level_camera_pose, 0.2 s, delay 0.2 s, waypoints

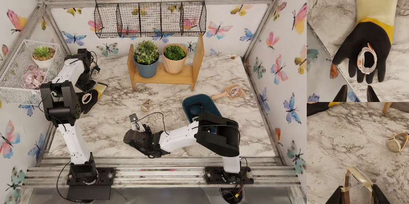R -100 810 380, -37 58 73, 89 -1 46, 38. L -380 760 587, -34 93 12, 82 35 -45, 25. Camera 883, -2 83 55, 100 2 0
R475703345463558573589499546038 L405690397466593512582535455025

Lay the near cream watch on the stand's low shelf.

R474700345463556574590500545033 L405690397467594511582534455026
